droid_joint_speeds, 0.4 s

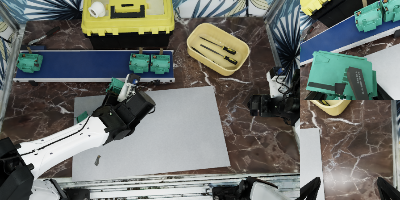R joints -19 71 54 -48 -7 -17, 282 -375 149, 44 -1 -90, -1 -100 1, 92. L joints -51 91 58 -29 -45 -19, 319 102 139, 75 17 -64, -16 -89 -43, 68. Camera -4 6 871, 39 -1 -92, -2 -100 0

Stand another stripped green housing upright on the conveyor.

[0.00, 0.00, 0.00, 0.00, 0.00, 0.00, 0.00, 0.49, -0.07, 0.10, -0.16, 0.43, 0.85, 0.38]
